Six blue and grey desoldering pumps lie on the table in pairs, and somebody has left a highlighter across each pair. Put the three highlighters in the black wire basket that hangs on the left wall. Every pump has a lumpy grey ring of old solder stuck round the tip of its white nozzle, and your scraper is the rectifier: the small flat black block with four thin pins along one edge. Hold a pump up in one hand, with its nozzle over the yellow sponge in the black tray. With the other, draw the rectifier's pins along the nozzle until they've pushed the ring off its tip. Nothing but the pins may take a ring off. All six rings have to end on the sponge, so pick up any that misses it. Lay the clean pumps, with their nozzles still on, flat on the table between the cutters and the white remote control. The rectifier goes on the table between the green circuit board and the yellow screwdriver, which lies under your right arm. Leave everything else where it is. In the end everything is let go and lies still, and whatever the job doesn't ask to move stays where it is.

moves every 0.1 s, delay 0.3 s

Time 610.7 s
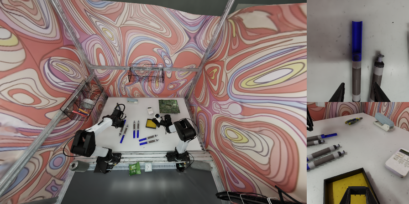C549 R504709365417532545548501588024 L424715351502597524600500493039

L498506500
L498513501
L497520501
L497523502
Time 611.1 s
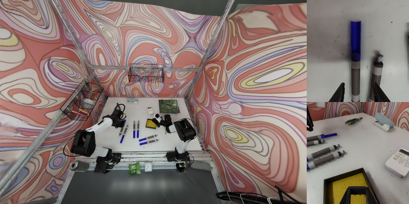C549 R504709365417532545548501588024 L424715351502597524600500492039

L498521504
L499519505502501500500
L500514505
L500511505
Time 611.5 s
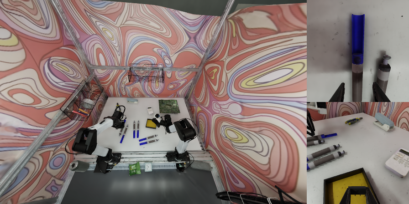C549 R504709365417532545548501588024 L423723350501598522600500493039

L501507504
L501505504
L500503502
L500502501
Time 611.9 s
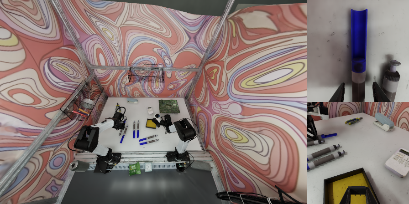C549 R504709365417532545548501588024 L423727351502597523600500492039

hold
hold
hold
hold
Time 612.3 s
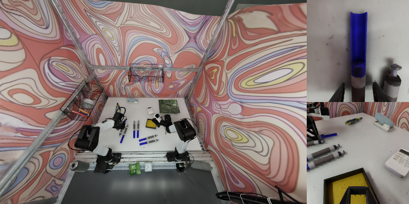C549 R504709365417532545548501588024 L423728351502597524600500492039

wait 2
L500500500500500500460
L500500500500500500460
L500500500500500500482
L500500500500500500483
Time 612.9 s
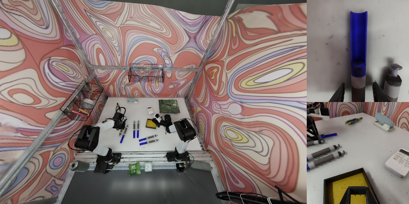C549 R504709365417532545548501588024 L423728351502597524600500492019

L500500500500500500483
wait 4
L500484500
L500468500
L513457507500489500490
L526450516502478500490
L547459525502460500490
L558473528499444500490
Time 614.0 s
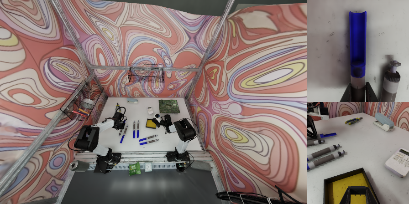C549 R504709365417532545548501588024 L425721353501597524600500495018

L561489530499435498490
L558495530502432497490
L554499529507436494490
L555501531511441491490
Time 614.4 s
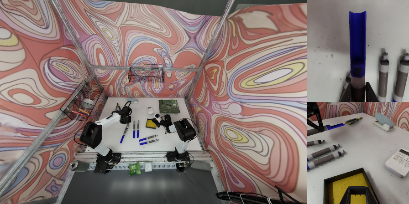C549 R504709365417532545548501588024 L448714365494597523594497535018

R494500503 L548504527512451491490
R489500506 L542505525512458492490
R483499510 L528501518510468494490
R480494517 L518498514508476496490
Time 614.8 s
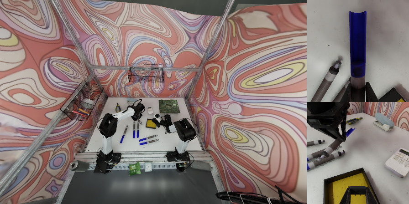C549 R504709365416532545548501588024 L466717375491596526568487572018

R482491520502503501490 L506494507506484499490
R486491520502504501490 L500492505504490501490
R491493517501504501490 L498493502503494502490
R494494515501504501490 L498493501502496503490
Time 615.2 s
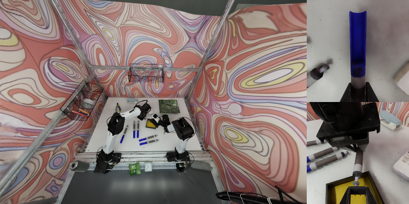C549 R498710365415533542545502589024 L475719380491595530547478585018

R497494512501504501490 L498494500502497503490
R498493510501503501490 L498494500502498503490
R499493510502503501490 L498495500501498502490
R499493510502503501490 L498496500
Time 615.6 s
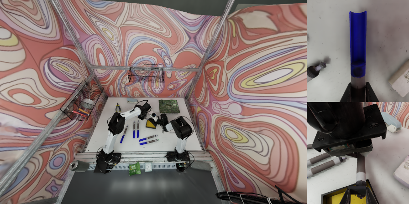C549 R495710367416533543546502589024 L475719381490595531544476587018

R499493510502503501490 L498498500
R499492509502502501490
R499492508
R499495505
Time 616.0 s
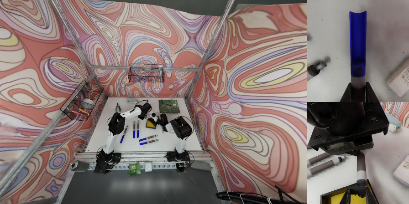C549 R495710368416533543547502588024 L474717381488594532543476587018

R500498502
hold
hold
hold
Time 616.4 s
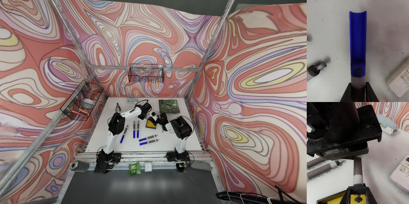C549 R495709370416532545548501588024 L474717381488594532543476587018

R499501501
R497503502
R497506502
R497507502
R499505501
R499502501
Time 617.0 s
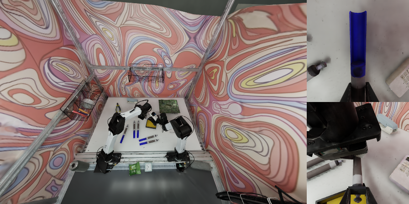C549 R495710370417532545548502588024 L474717381488594532543476587018

R499499501
R499499501
hold
hold
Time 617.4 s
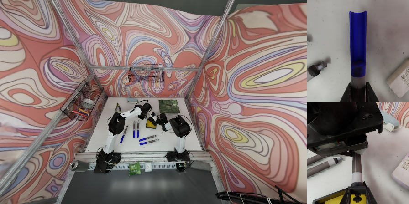C549 R495712370417533545548502588024 L474717381487594532543476587018

hold
hold
hold
hold
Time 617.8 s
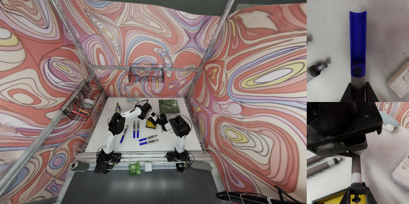C549 R494712370417532545548502588024 L474718381487594532543476587018

hold
R499502499
R499503498
R499503498
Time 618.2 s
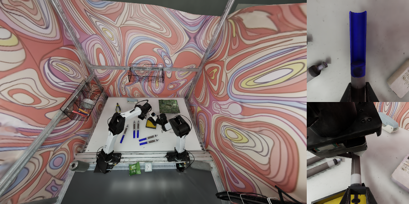C549 R494711371417532545548501588024 L474718381487594532543476587018

R500502498
R501502498
R501502498
R501503498
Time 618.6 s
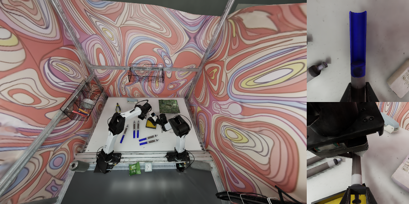C549 R494712370416531545548501588024 L474718381487594532543476587018

R501503498
R501503498
R501503498
R500502498
R500502499
hold
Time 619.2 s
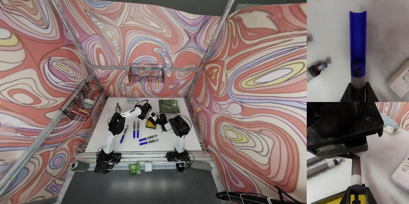C549 R494712370416531545548501588024 L474718381487594532543476587018

hold
hold
hold
R502500499 L499499501
R504500498 L499499501
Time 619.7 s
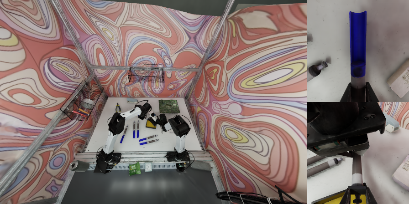C549 R494712370416532545548501588024 L474718380487594532543476587019

R506500497 L498499502
R507498498 L497499502
R508497498 L497499503
R508497497 L496499504
R510497497 L494497506
R511496497 L492496507503500502490
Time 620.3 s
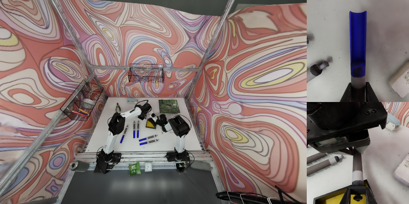C549 R495714368416532545548502588024 L474718379488595530543478588019

R512497496 L490495508503500503490
R513497496 L487494509504500503490
R513497496 L484494511504499504490
R513497496 L481493512504499505490
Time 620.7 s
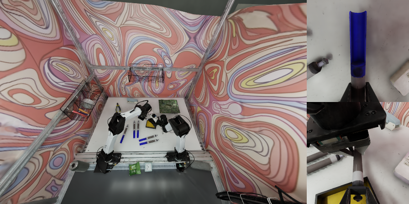C549 R496714368416532545548502588024 L476719379491595529543477587019

R513496496 L478491514505498506490
R513497497 L476490514505497507490
R512497497 L474490515506497508490
R510498498 L472490515506496508490
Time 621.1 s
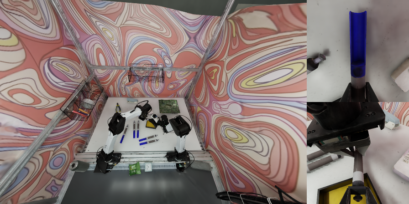C549 R498714367416531544547502588024 L478720378496596528544477587019

R510498498 L471490515506496509490
R509498498 L470490515506496509490
R509498498 L470490515506496509490
R509498498 L470490516506496509490
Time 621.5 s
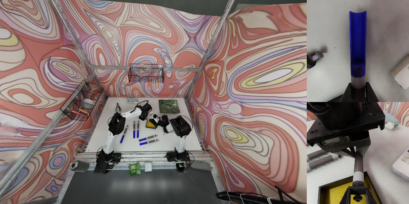C549 R499714366416531544547502588024 L479720378497596527545477586019

R509498499 L470489516506496509490
R509497499 L470489516506496509490
R508497499 L470489516506495510490
R508498499 L469489516506495510490
R509497499 L468489516506495509490
R510498498 L467489517506495509490
R511497498 L466489517506495510490
R512498497 L465489518506495510490
R512498497 L463489519507495510490
R512498497 L462489519507495510490
R512498498 L461489519507495511490
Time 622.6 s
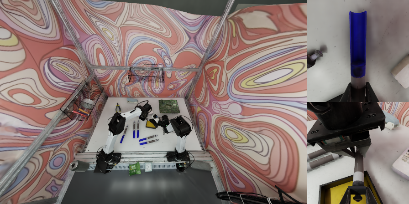C549 R499713366416531544547502588024 L480720378498596527545477586019

R511498498 L460488520507494511490
R510498499 L459488520507494512490
R510498499 L458488520507494512490
R510498499 L458488520507493512490
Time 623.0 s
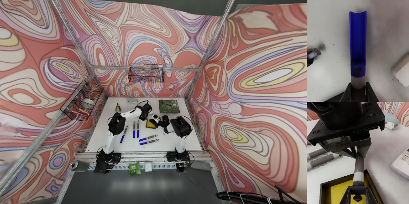C549 R500713366416531544547501588024 L480721378500596527546476586019

R510498499 L458488519507493512490
R510498499 L458488519507493512490
R510498499 L458488519507493512490
R510498499 L458488520507493512490
R510499499 L458488519507493512490
R511499498 L457488520507493512490
R512499498 L456488521507493512490
R513499497 L455488521507493512490
R513499497 L453488522507493512490
R513499497 L452488522507493513490
R513499497 L450488523507493513490
R513500498 L449489523507492514490
R513500498 L448489523507492514490
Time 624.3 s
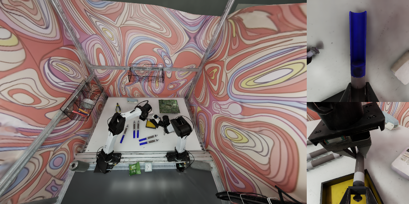C549 R500713365415530544546501589024 L481720378502596526547476585019

R512501498 L448489523507492514490
R512501498 L448489523507491514490
R512501498 L448489523507491515490
R512501498 L448489523508491515490
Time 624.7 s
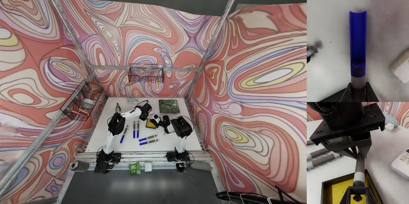C549 R501713365415530544546501589024 L482720378503596526547476585019

R512501498 L448489523508491515490
R512501498 L448489523508491515490
R512501499 L448488523508491515490
R512501499 L449488523508491515490
R511501499 L449488523508491515490
R512501499 L448488523508491515490
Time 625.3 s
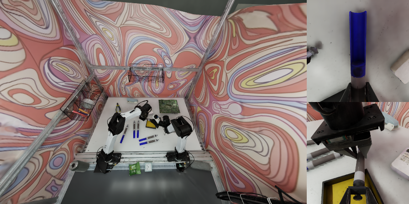C549 R501712365415530544546501589024 L481721378503596526547475585019

R513501498 L447488524508491515490
R514501498 L445488525508491515490
R515501497 L444488525508491515490
R515502497 L443488525508491515490
R515502497498502499490 L441489526508491516490
R515503497498502498490 L440489526507491516490
R515503497497502498490 L440489526507490516490
R515504498497502498490 L440489526508490517490
R515504498497502498490 L439490526508490517490
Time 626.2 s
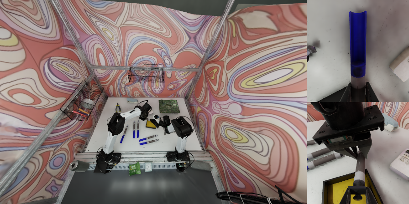C549 R501712365415529544546500589024 L482720378505596526548475584019

R514505498497502498490 L439490526508490518490
R514505498497502498490 L438490526508490518490
R514505498497502498490 L438490526508490518490
R514505498497502498490 L438490526508489518490
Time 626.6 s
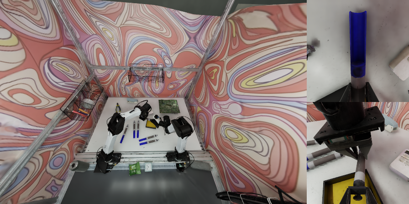C549 R501712365415529544546500589024 L482720378506596526548474584018

R514505498497502498490 L438490526508489518490
R514505498496502498490 L438490526508489518490
R515505497496502498490 L437490526508489518490
R516505497496502499490 L436490527508489518490
R517505496497502499490 L435490527508489518490
R517505496497502498490 L433490528508489518490
R517506496496502498490 L432490528508489518490
R517506497496503498490 L430490529508489519490
R517507496496503498490 L429491529508488519490
R517508496495503498490 L429491529508488520490
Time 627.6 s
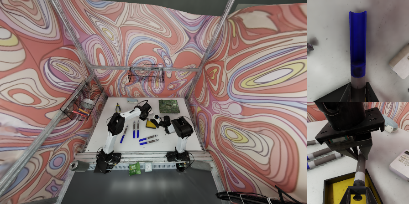C549 R502711364415528544545499589024 L483720378508596526548474584018

R517508497495503498490 L429491529508488520490
R517508497495503498490 L428491530508488521490
R517508497495503498490 L428491530508488521490
R517508498495503498490 L428490530509488521490
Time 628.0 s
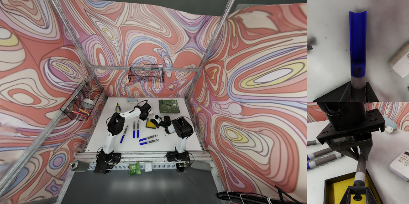C549 R502711364414528543545499589024 L483720378509596525548474583018

R517508498495503498490 L428490530509487521490
R516508498495503498490 L428491530509487521490
R516508498495503498490 L428491530508487521490
R516508498495503498490 L428491530509487521490
R517509497495503498490 L426489531509487521490
R517510496494503497490 L424489533510486522490
R517511495494503497490 L422487534511485523490
R517512494493502497490 L420486535511484524490
R517514493492502497490 L418485537512483525490
R517515491491502497490 L416484538513482525490
R517516491491502497490 L415483539513482526490
R517517490490502497490 L414482540514481526490
R517517490490502497490 L413482540514481526490
R517517490490502497490 L413482540514481527490
R517517490490502497490 L413482541514481527490
R517517490490502497490 L413482540514481527490
R517517490490502497490 L413482541514481526490
R517517490490502497490 L413482541514481526490
R517518490490502497490 L413482541514481526490
R517518490490502497490 L413482541514481526490
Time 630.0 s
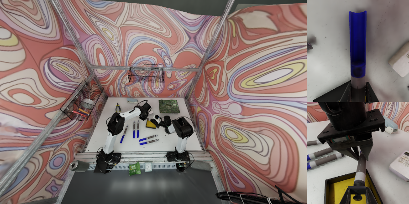C549 R502711364414528543545499589024 L483720377509596525548474584019

R517518490490502497490 L413482541514481526490
R517517490490502497490 L413482541514481526490
R514517492490502497490 L417483538514481526490
R510516495491502497490 L422484536514482526490
R506515498491502497490 L426484533513482525490
R502514501492503497490 L431485531513483525490
R499512504493503497490 L437486528512484524490
R497511507494503498490 L445487526512486522490
R496509508494503498490 L453488523511488519490
R494507509495502498490 L462490519510490517490
R493505510496502498490 L470491516508492514490
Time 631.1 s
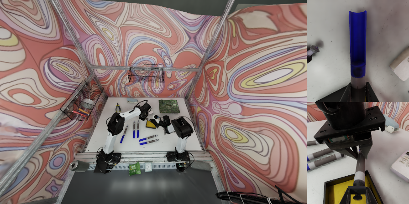C549 R500712365415529543545499589024 L480719378502596527546476585019

R490500514 L489493508505495508490
R488497514500502500490 L504494502503498504490
R489496512 L511496500503500502490
R493497510 L509499500
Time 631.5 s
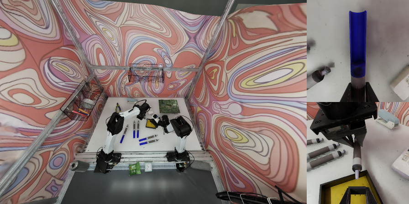C549 R498713367416532544547502588024 L471718380488595530543477587019

R495495510 L506500501
R496494509 L504500503
R496494507 L504499502
R496495506 L505499502
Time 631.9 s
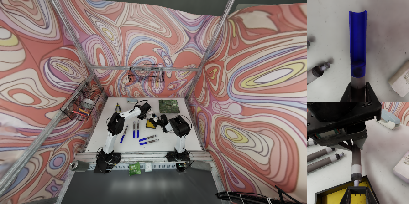C549 R496714368417533545548502588024 L473718380488594531543476587019

R497495506 L505499503
R497495506 L505499503
R498495504 L506499502
R498495503 L506500501
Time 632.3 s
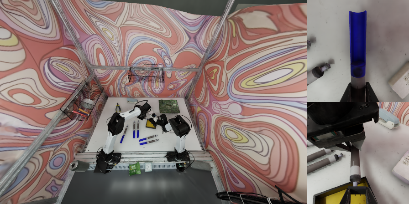C549 R496714369417533545548503588024 L473717380487594532543476587019

R499496501 L506500499
R499497501 L506500499
R499497500 L505500499
R499497500 L505500499
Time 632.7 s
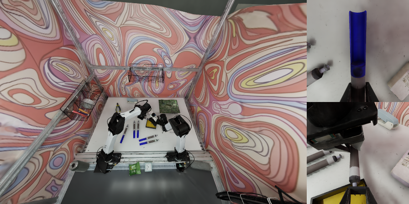C549 R496713370417533545549502587024 L473717381485593532543476587019

R499497500 L505501499
R499497500 L505500499
R499497500 L505500499
R499497500 L504500499
R499497500 L504500499
R499497500 L504500499
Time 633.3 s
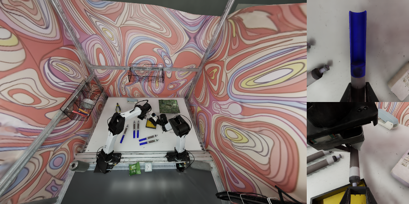C549 R496713370417533545549502587024 L473717381485593533543476587019

R499497500 L504500499
R499497500 L504500499
R499497500 L503500499
R499497500 L503500499
R499497500 L503500499
R503494492 L496499503
R508491484 L489498507
R513487474 L481488511499502498490
R517485466 L470478517
R518493467 L443476528500516506490
R518502470496500498490 L421475540500529511490
R516510477494501497490 L406477547500543514490
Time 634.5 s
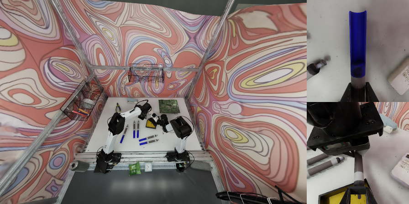C549 R498706364416528546548499588024 L474718381492595529547478585019

R515515481493501496490 L402482547500552516490
R512518486493501496490 L406488543499559517490
R511520488492501495490 L409491540498563517490
R510521490492502495490 L416494539498561517490
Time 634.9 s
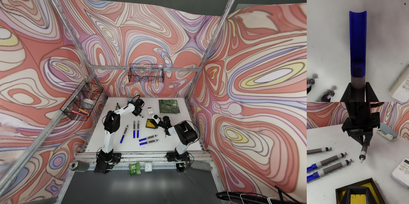C549 R499702359415525546546497588024 L451715394498596528575483564019

R510521491492502495490 L421501537498559517490
R510520491493502495490 L438521519496545515490
R511521492493502495490 L454534505495532513490
R509518493494502496490 L469535496495518510490
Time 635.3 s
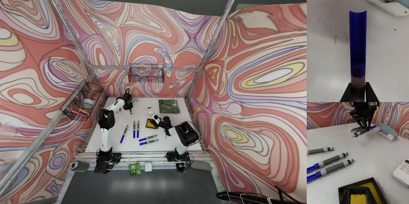C549 R499702359414525545546498589024 L432712408505595529597489520019

R506512497496502497490 L478531497498510508490
R503506499 L477524499499504507490
R502502500 L477518500500500506490
L476512502501498506490
